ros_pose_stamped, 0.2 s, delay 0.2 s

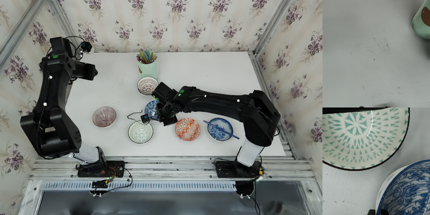R 206 43 89, 13 36 -92, 91 33 26, 5. L 375 344 223, 60 -17 -78, -26 -97 0, 18. Camera -179 29 818, 52 1 -85, 0 -100 -1
right_pose: {position: {x: 0.2060, y: 0.0429, z: 0.0888}, orientation: {x: -0.545, y: -0.816, z: -0.190, w: 0.046}}
right_gripper: {position: 0.0046}
left_pose: {position: {x: 0.3746, y: 0.3435, z: 0.2227}, orientation: {x: 0.935, y: -0.123, z: 0.329, w: 0.046}}
left_gripper: {position: 0.0178}

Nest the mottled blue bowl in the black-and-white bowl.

right_pose: {position: {x: 0.2087, y: 0.0458, z: 0.1135}, orientation: {x: -0.540, y: -0.811, z: -0.220, w: 0.046}}
right_gripper: {position: 0.0000}
left_pose: {position: {x: 0.3747, y: 0.3436, z: 0.2225}, orientation: {x: 0.935, y: -0.123, z: 0.330, w: 0.045}}
left_gripper: {position: 0.0176}
